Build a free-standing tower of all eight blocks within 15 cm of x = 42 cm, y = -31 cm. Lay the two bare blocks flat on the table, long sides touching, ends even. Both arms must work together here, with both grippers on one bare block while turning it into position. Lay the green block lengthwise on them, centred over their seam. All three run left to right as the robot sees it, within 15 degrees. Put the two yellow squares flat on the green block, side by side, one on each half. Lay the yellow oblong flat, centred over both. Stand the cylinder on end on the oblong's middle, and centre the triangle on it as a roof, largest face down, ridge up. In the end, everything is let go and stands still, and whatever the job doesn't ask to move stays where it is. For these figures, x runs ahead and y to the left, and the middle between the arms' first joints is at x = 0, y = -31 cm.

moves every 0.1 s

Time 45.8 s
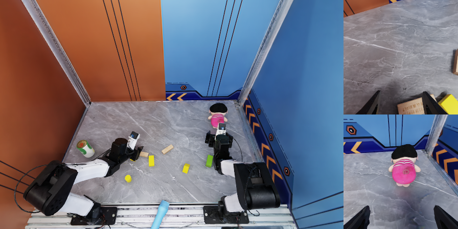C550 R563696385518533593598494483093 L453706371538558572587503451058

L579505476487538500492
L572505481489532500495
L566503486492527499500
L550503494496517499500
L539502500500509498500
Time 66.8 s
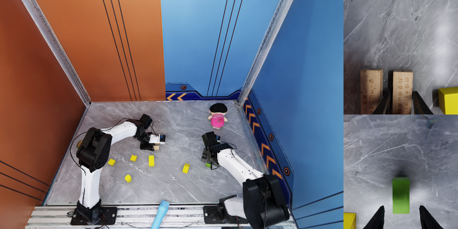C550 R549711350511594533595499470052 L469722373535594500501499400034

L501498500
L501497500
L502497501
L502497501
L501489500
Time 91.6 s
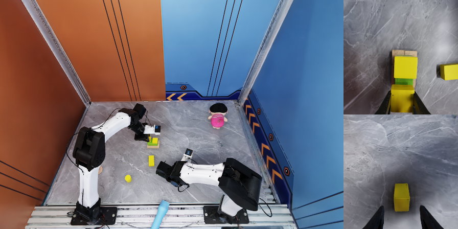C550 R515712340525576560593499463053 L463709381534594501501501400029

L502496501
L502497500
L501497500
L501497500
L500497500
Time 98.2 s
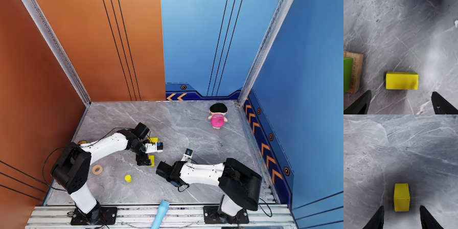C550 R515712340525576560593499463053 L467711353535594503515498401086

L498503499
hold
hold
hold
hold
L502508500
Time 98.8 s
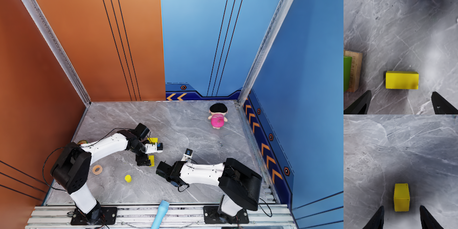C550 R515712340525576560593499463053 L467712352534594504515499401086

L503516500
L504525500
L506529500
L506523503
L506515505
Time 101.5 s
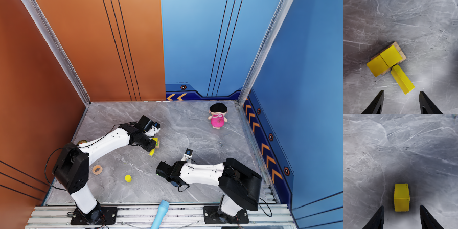C550 R515712340525576560593499463053 L469700370522593530585497448050

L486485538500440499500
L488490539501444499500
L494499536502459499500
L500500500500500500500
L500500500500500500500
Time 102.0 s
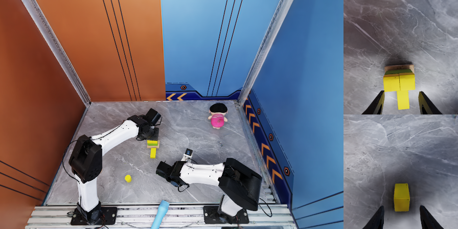C550 R515712340525576560593499463053 L469701381508593535599495490050

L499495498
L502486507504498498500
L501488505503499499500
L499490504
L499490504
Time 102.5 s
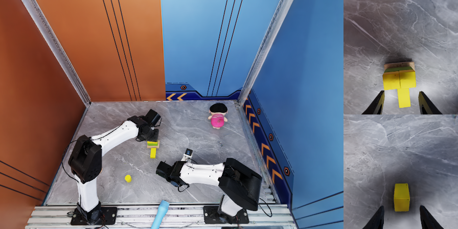C550 R515712340525576560593499463053 L470700381509593535599495489050

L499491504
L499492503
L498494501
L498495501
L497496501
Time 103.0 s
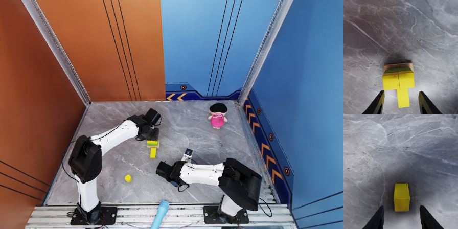C550 R515712340525576560593499463053 L470699381509593536599495489050

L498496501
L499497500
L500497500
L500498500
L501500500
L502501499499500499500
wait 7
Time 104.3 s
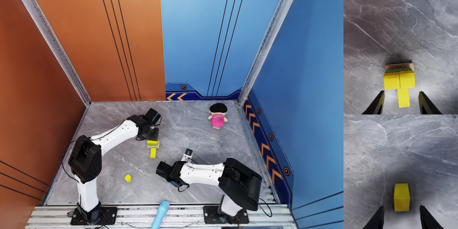C550 R515712340525576560593499463053 L470699381508593536599495490050

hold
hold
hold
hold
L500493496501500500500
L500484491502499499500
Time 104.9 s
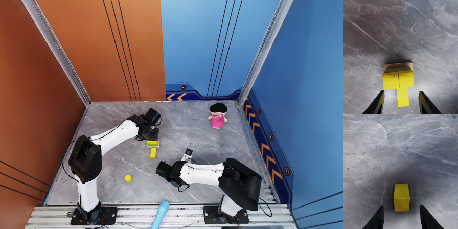C550 R515712340525576560593499463053 L470699381509593535599494490050

L500489474502496500504
L500493458502493500500
L498514456501490502505
L497532466500488503500
L495540485500488504500
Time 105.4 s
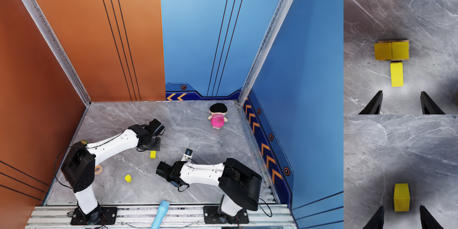C550 R515712340525576560593499463053 L472702366506594534600495495055

L494539496501490503500
L495530503502493503500
L496526503501496503500
L495520502501498503500
L494517502501499503500
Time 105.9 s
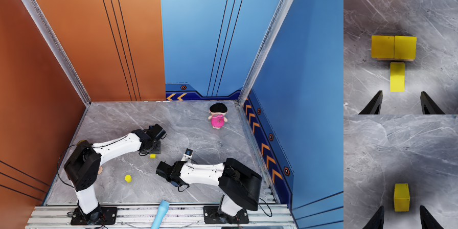C550 R515712340525576560593499463053 L472708366505593535600494502055

L493516500500499504500
L493514499500499504500
L493514499500499504500
L493514499500499505500
L492514499499499505500
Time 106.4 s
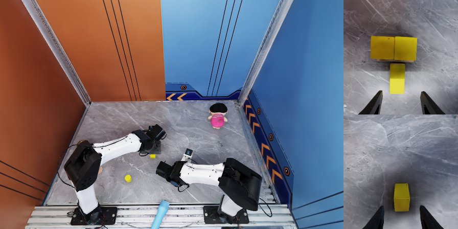C550 R515712340525576560593499463053 L472709366504593536600495502055

L493512499499499504500
L495508499
L498503499
hold
hold
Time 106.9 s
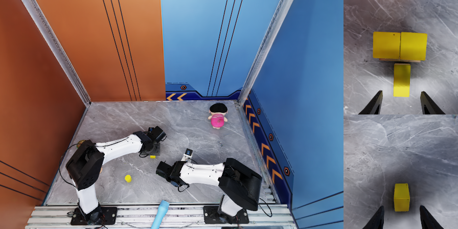C550 R515712340525576560593499463053 L470712366501594535600498503055

hold
hold
L500507502
L500515503
L500525505
L501531505
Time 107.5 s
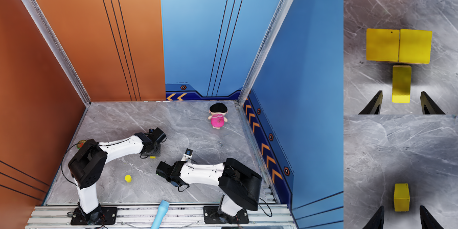C550 R515712340525576560593499463053 L470717366500594535600499503055

L501524506
L502516507
L502505507
L501501506
L499501503
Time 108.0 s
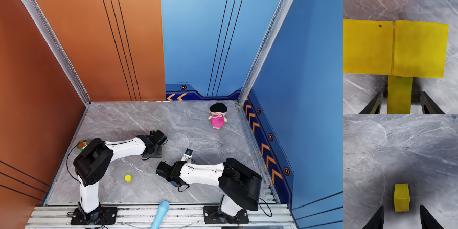C550 R515712340525576560593499463053 L471722367501593536600498503055

L498501502
L498501501
L497501501
L498501501499501501466
L499501500499501500466
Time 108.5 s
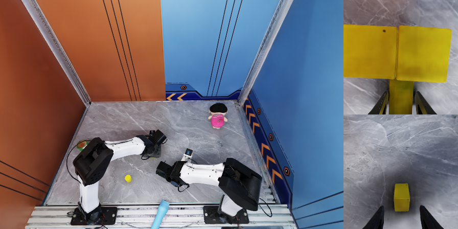C550 R515712340525576560593499463053 L470722368501593536600498503035

L500501499499501500482
L500501499499501500493
L500501499499501500493
L501501499499500500493
L501491498500500499490
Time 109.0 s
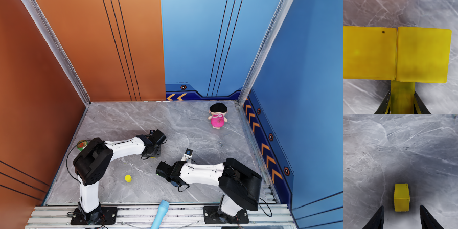C550 R515712340525576560593499463053 L470722368501593536600498502030

L502481497501500498490
L502468494502511498490
L503456491502522499490
L506446490503540498490
L507444490503553498490
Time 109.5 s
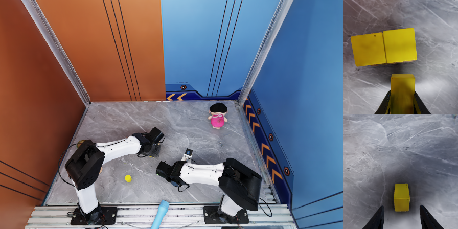C550 R515712340525576560593499463053 L471713366509593535598498480029

L507453489501563499490
L507462487499568501490
L509466496500568500490
L511464506502566497490
L510470515503563495490
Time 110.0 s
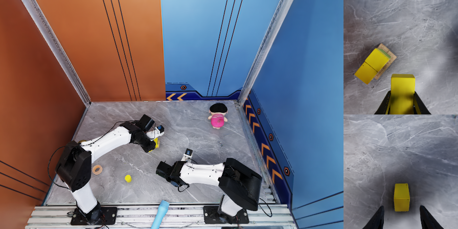C550 R515712340525576560593499463053 L471700366529594519558498419029

L507482516502561496490
L506492518501556497490
L506494521502551497490
L506498520503535496490
L504503517504521496490
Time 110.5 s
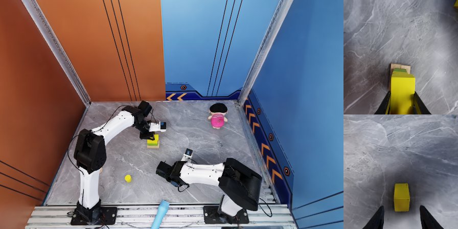C550 R515712340525576560593499463053 L471700378536593503509500400030

L501506506502510498490
L502506503501504499490
L502503500
L502503500501501499490
L501502499
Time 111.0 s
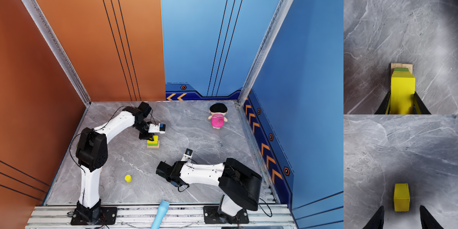C550 R515712340525576560593499463053 L470704379535594501501500400030

L502499500
L502497501
L502497501
L502497501
L502497501
L502497500
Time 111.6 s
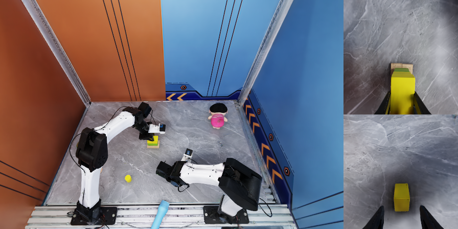C550 R515712340525576560593499463053 L470705379535594501501501400030

L502497500
L501497500
L501497499
L501497499
L501497499
L501497499
L501497499
L501497499
L501497499
L501497500
L501497500
L501497500
L501497500
L501497500
L501497500
L501498500
L501498500
L501498500
L499500500500500500490
L497502501499500501490
L496505501
L496507501498500501490
L496507501
L496508501
L496508500
L497508500
L497508500
L497508500
L497508500
L497508500
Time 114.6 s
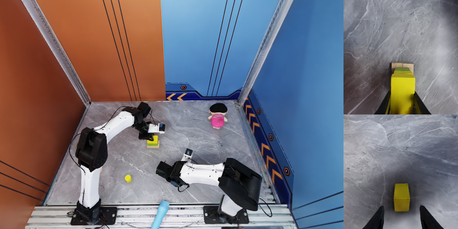C550 R515712340525576560593499463053 L469705380536593501501501400030

L498507499
L499507499
L500507499
L500505499
L500501500499500501526
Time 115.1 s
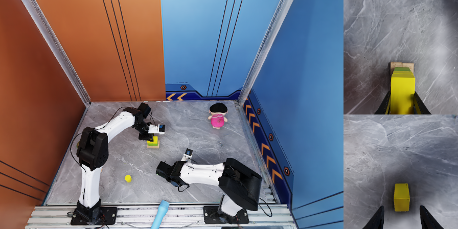C550 R515712340525576560593499463053 L469707380535594500501499400033

L501499500500500500526
L501499500500500500517
L501498501
L501498501
L501498501
L501488502503500499500
L502478503505500498500
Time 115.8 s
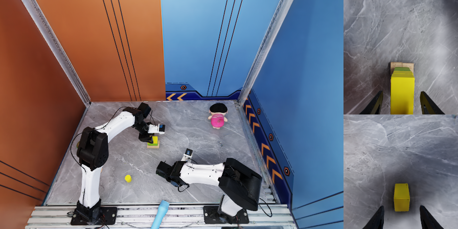C550 R515712340525576560593499463053 L469706380535594500501499400054

L502470502507500497500
L502462502509500496500
L498460498508498496500
L494459494507497497500
L483464479506489499500
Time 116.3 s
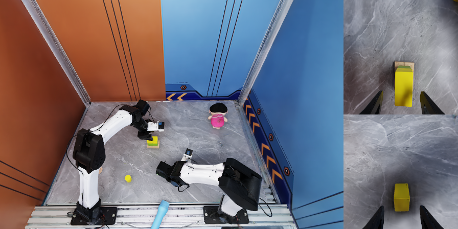C550 R515712340525576560593499463053 L469698380538592505502504400054

L472471465504480500500
L462479449502464500500
L460481448504451498500
L459490445504443497500
L460499446504441497500
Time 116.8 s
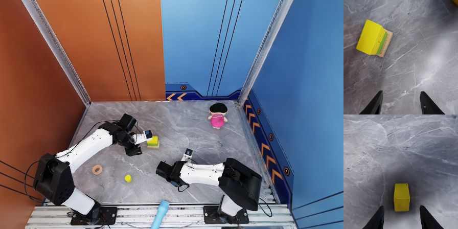C550 R515712340525576560593499463053 L454694354531594517545501411054

L462511448503442497500
L461520450503443497500
L467524458504452497500
L472525465505460497500
L482522479505473497500
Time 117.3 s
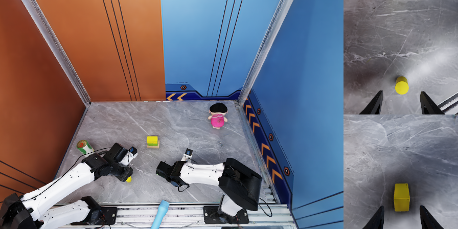C550 R515712340525576560593499463053 L442704331520594528584499446054

L488520488505483498500
L494515497504491499500
L498511501503496499500
L500507504503498499500
L500506503
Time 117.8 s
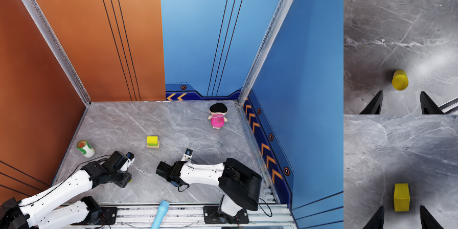C550 R515712340525576560593499463053 L440709327518594528588498453054

L499506503
L498505503
L499503504503499500500
L499502504503499500500
L499502503503499500500
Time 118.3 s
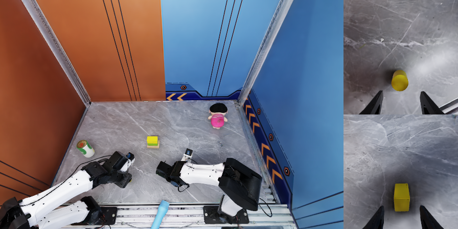C550 R515712340525576560593499463053 L440710327518594528588497453054

L499502503503499500500
L499502503503499500500
L499500503
L499499503
L499498503
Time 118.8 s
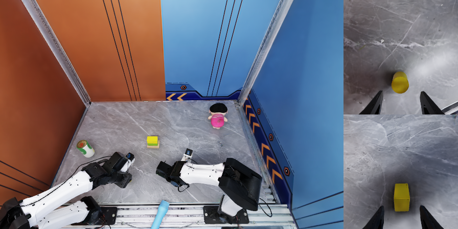C550 R515712340525576560593499463053 L440711327519594530588497453054

hold
hold
hold
hold
L500508501
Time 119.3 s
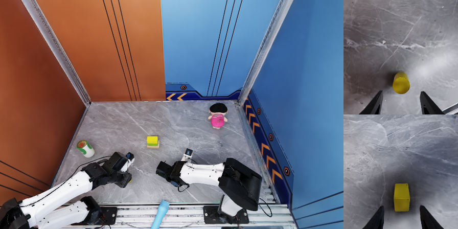C550 R515712340525576560593499463053 L440711328518593531588498453054

L501516502
L502525503
L504529506
L505522507
L506514509
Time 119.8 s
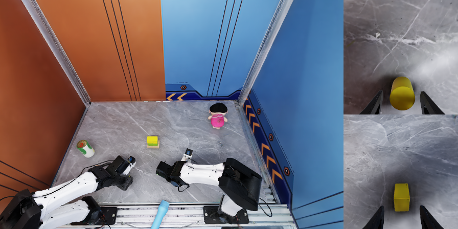C550 R515712340525576560593499463053 L439720327517594528588499453054

L506504509503500498500
L504501507
L502501504
L500502502
L499502501
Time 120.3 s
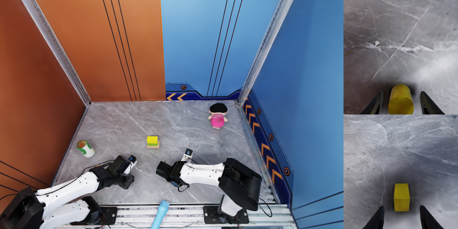C550 R515712340525576560593499463053 L441720329519593531588498453054

L499502500
L499502500499500501468
L499501500499500501468
L500500500500500500483
L500500500500500500494
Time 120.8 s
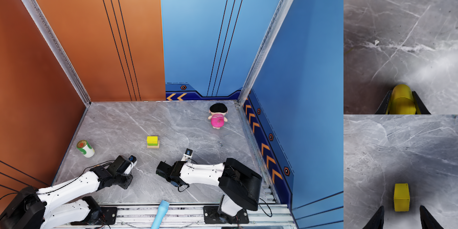C550 R515712340525576560593499463053 L441721329518594531588498453029

L500500500500500500494
L500500500500500500494
L501492501500500500504
L501485503
L509469515500502500500
L518454529501505499500
L531447543500511499500
L537450547498516499500
